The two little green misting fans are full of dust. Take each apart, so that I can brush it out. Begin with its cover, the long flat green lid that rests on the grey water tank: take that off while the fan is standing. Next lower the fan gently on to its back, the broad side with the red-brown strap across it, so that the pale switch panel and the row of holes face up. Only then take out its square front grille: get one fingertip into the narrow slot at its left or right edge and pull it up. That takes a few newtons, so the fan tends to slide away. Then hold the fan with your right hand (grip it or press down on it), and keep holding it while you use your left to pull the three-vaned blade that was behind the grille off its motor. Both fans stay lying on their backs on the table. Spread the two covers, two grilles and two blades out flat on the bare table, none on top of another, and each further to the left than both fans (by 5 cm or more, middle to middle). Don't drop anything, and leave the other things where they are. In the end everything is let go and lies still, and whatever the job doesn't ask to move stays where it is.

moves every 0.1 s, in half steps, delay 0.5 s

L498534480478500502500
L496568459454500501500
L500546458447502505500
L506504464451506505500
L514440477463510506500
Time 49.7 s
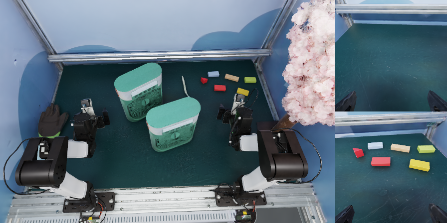C561 R578708377507542590600501492096 L413710369485537591599502516096

L520408476469514507500
L538392464471522507500
L553388451471528507500
L574388439475538506500
L587386432480544504500
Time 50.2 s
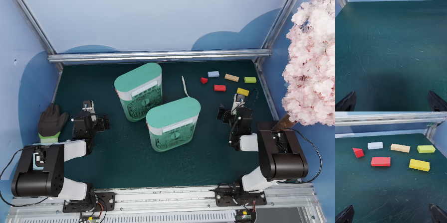C561 R578708377507542590600501492096 L414713365485555582599506514096

L602392428483550504500
L610394426486554503500
L622404428490562501500
L628408428494566499500
L639418431496570500500
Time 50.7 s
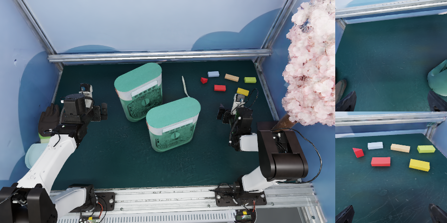C561 R578708377507542590600501492096 L420687363492558581599510502096

L649420434498574498500
L656436443498576498500
L660452449496576498500
L661478458494574499500
L661492462492570501500
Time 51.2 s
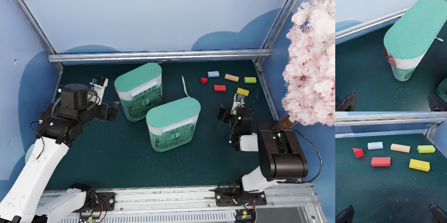C561 R578708377507542590600501492096 L443662353521559578594510467096

L643510472492560503500
L627518480489552505500
L588518489492536503500
L559510492496526502500
L529498491500516500500
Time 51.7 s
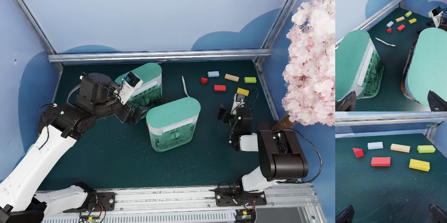C561 R578708377507542590600501492096 L475649345556558559568508427096

L517486492502512498500
L511482491502508496500
L509486491502506498500
L507490493500506498500
L507490493
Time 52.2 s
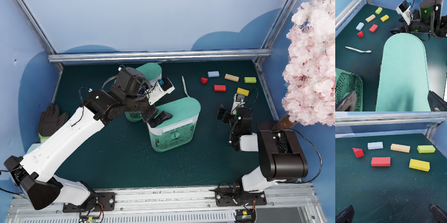C561 R578708377507542590600501492096 L498656343568565535543503410096

L505490494
L502494496
hold
hold
hold
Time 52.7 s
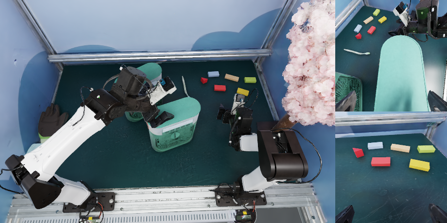C561 R578708377507542590600501492096 L499655343569564534541504409096

hold
hold
hold
L504502502
L508504503500498502500
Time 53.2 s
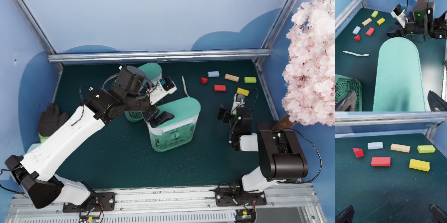C561 R578708377507542590600501492096 L500654342570564532539503408096

L520512502498500504500
L530516501496500504500
L530526501495500506500
L526530503493498507500
L518530506493496507500
L511530509493494507500
L503530508493494507500
L501528508493494505500
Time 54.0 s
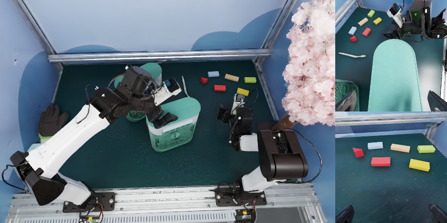C561 R578708377507542590600501492096 L503655341570565530537503407096

L499524508495494506500
L497520506496494504500
L497514506498494504500
L496512504498494504500
L496512504498494504500
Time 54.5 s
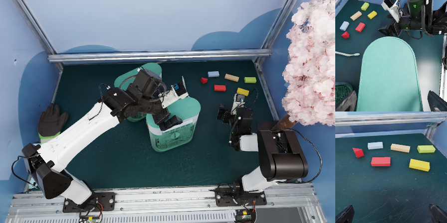C561 R578708377507542590600501492096 L507662341568569525535500406096

L495512506498494502500
L495512506498494502500
L496510504
L496510504
L498510502
L500506502
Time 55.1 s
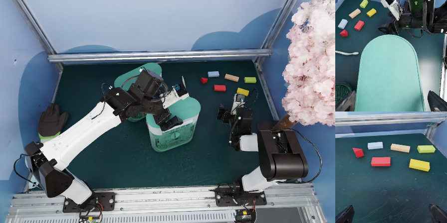C561 R578708377507542590600501492096 L508663341567570524535500406096

hold
L502496502
hold
hold
hold
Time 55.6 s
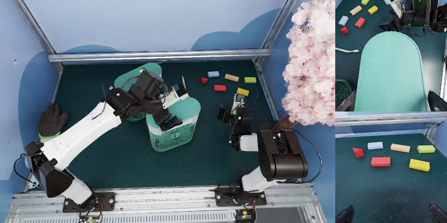C561 R578708377507542590600501492096 L507665341565571525537499407096

L498500500500502502488
L498502498498502502488
L494502495498502504493
L493502491495502506500
L495492491495502506500
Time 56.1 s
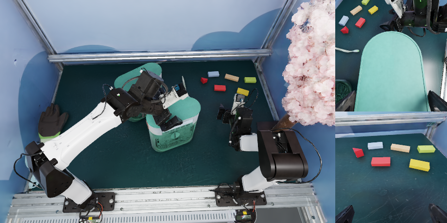C561 R578708377507542590600501492096 L507665342566571525537499407096

L493482491495502506500
L496470496498500502506
L498460498
L500460498502502498500
L500466500
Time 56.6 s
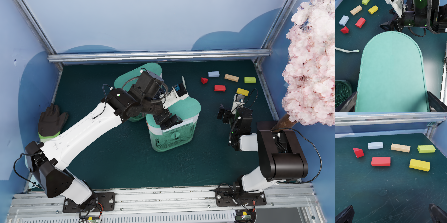C561 R578708377507542590600501492096 L507665342565571525537499407088

L498480498
L498488496
L498490496
L498488496
L498486498
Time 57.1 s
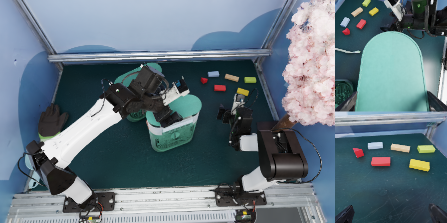C561 R578708377507542590600501492096 L508660342565572525537499407088

L498486498
L500488498
L500492498
hold
hold
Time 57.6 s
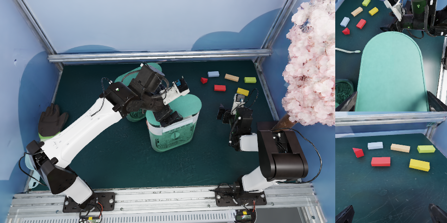C561 R578708377507542590600501492096 L508660342565572525537498407088

hold
hold
L486496501502500500500
L472492501504500502500
L441470506510498503500
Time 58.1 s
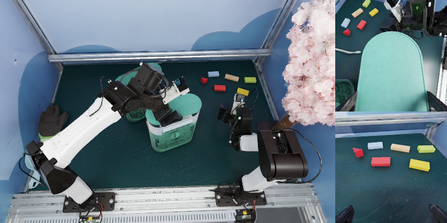C561 R578708377507542590600501492096 L507658342565572525537499407088

L413448507516496502500
L383422503526494501500
L366404495532496499500
L355414478534500503500
L355434466533502507500
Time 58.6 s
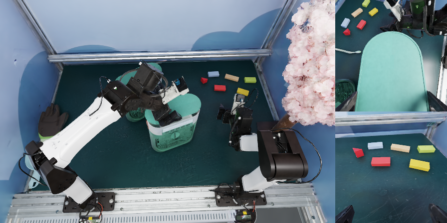C561 R578708377507542590600501492096 L506659342564573525536500407088

L362470450533508513500
L369500441530514519500
L385544444524518522500
L400568456522522522500
L426608475514526519500
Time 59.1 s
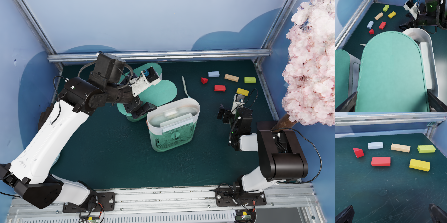C561 R578708377507542590600501492096 L485645345563568539542513410088

L446628493508530517500
L470642515505534511500
L483644532504534504500
L492646543504532498500
L497648548503530494500
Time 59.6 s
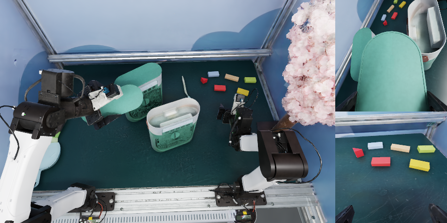C561 R578708377507542590600501492096 L454645337556564552538536415088

L502652540499526490500
L505656533497524488500
L507658511485520484500
L509656495477516484500
L510634483471510485500
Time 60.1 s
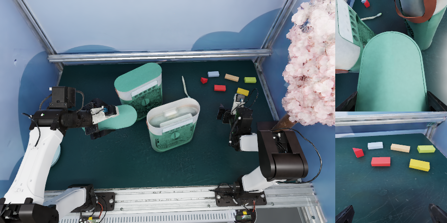C561 R578708377507542590600501492096 L446677340559571539522532408088

L511614475469506487500
L508578479475504489500
L508554481479502490500
L506530482485500490500
L506514484489500491500
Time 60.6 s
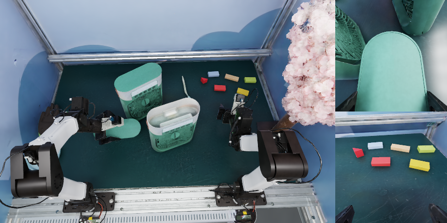C561 R578708377507542590600501492096 L446711344567572520513516402088

L505504486493498493500
L505500488493498493500
L505500486493498493500
L505500486493498493500
L506500484491498493500
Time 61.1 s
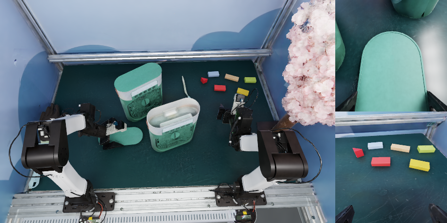C561 R578708377507542590600501492096 L447725343569572509511503401088

L506502484492500495500
L504502484492500497500
L503502486492500497500
L503502488494500497500
L501502490
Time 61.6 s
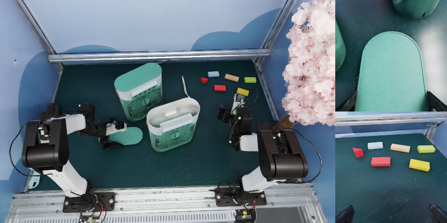C561 R578708377507542590600501492096 L447726343570571510511503401088

L501502494
L501502494
L500502496
hold
hold
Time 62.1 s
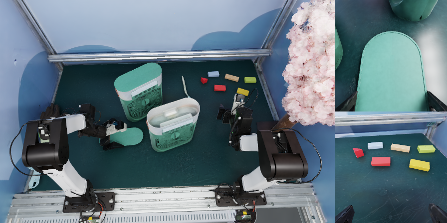C561 R578708377507542590600501492096 L447726342571570508511500401088

hold
R494538477476498498500 L500500500500500502514
R486574454452496495500 L500500500500500502508
R470566441440490492500 L500496502502500502506
R456536439443482490500 L500492502504500500500
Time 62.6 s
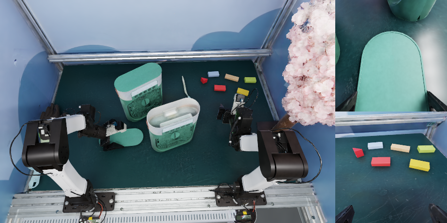C561 R578708377507542590600501492096 L447726341571570507511499401088

R449488443449478491500 L498480498506498503500
R452468437451478491500 L499470494510498503500
R462456420448478495500 L500448482508496505500
R473454403444478497500 L503434470501494506500
R493438391450482501500 L508412459493492509495
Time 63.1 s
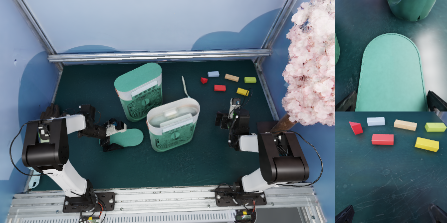C561 R576716371505558582600499494096 L447726341571570507511499401095

R501422388455484504500 L513400451489490513495
R515398393473486507500 L522380456488488517489
R526380402487490509500 L527362469494486522492
R532378417501494506500 L534350481502480520487
R529380431512496505500 L538350484506476517491
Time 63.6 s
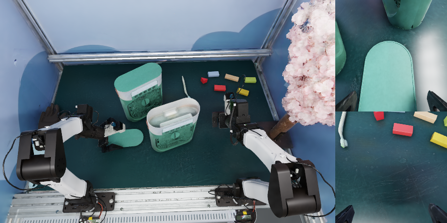C561 R567704362497576565599496510096 L448718338571570511513503401094

R521412448512498503500 L547348491513470509485
R514438461510498501500 L554344503518466502490
R502470476504496500500 L573342515521462490487
R497484486 L586340527522458480492
R497488492 L610370529515460473492
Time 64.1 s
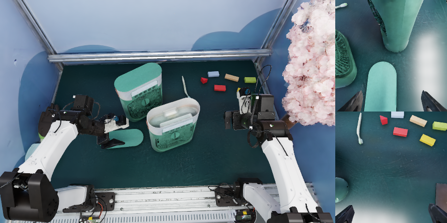C561 R572679349492578562599500513096 L456691332566574515515507401077

R498486496 L625392532507462469500
R498484498 L625444532497468474500
R498484498 L617480534490470481500
R500486498 L583492532495474487500
R500490498 L559486532501478490500
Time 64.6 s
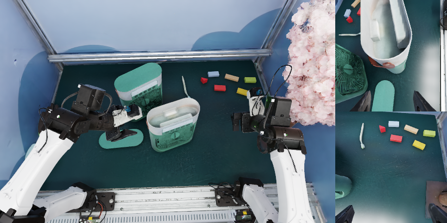C561 R575670343492575566599500513096 L472662328567569527524514404057

R500496498 L533466533509482487500
L519456532515486487500
L515452530517488488500
L513452527519490488500
L513454527519492488500
